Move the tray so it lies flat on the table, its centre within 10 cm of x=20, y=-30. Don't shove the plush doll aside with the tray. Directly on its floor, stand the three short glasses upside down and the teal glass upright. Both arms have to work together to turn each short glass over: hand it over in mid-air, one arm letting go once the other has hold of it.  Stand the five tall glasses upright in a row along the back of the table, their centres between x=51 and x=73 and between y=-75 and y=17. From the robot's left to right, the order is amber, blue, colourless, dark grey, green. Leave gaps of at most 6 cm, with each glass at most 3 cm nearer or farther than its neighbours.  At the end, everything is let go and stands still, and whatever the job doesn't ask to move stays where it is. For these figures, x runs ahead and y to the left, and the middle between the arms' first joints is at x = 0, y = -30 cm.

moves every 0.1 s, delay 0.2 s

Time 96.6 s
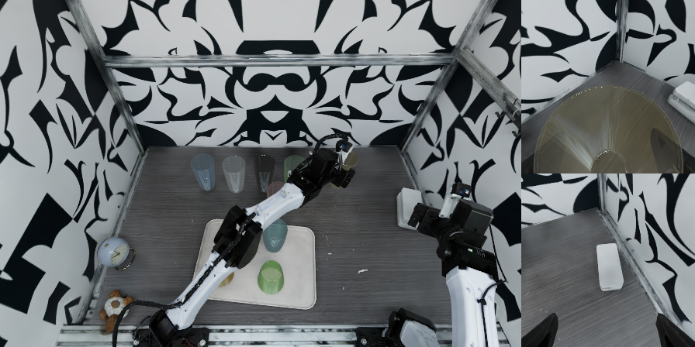C552 R623670354530557577593502463089 L575684407567533566569504428080

L434429504505491504490
L430442503504491505490
L427447502504491505490
L423447500504492504490
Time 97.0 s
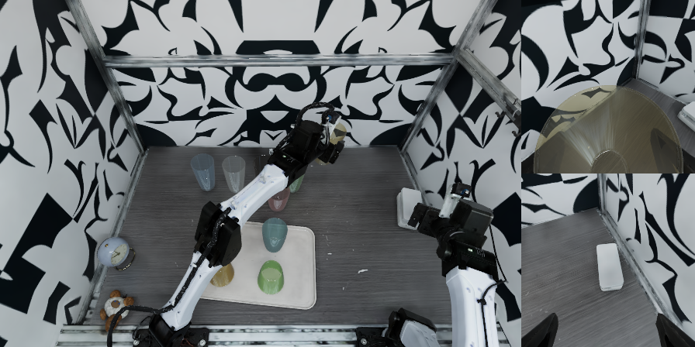C552 R623670354530557577593502463089 L556654411561528574575510435080

L420444499506493503490
L419444496506494502490
L420448494506495501490
L422454492505497500490
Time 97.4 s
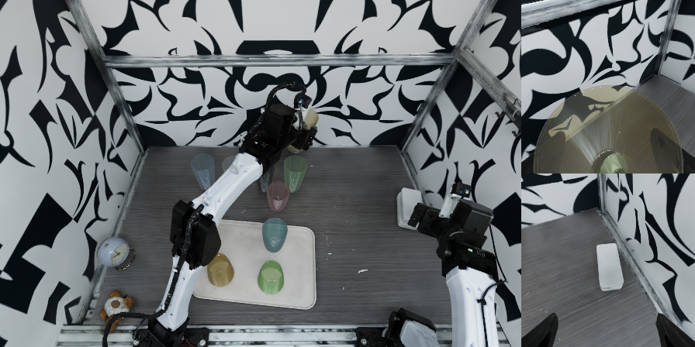C552 R623670354530557577593502463089 L532644415551531580581515443080

L423460491505498500490
L424466491504499500490
L425470489504499500490
L425475488503500499490
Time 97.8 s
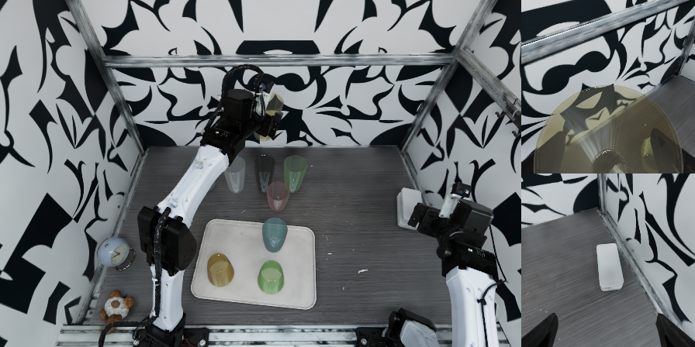C552 R623670354530557577593502463089 L506634418545529585585517449080

L426479486503501499490
L428486486503502498490
L430491485503503498490
L433500485504504497490
